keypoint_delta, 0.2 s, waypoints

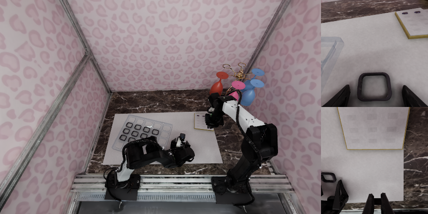R 274 768 415, -8 100 -3, 98 8 -17, 12. L 95 870 366, 20 47 86, 97 3 -24, 76. Camera 887, -4 79 61, 100 5 0

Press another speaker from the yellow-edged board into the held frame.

R500500500512500499488498503 L500503502503492505493495502
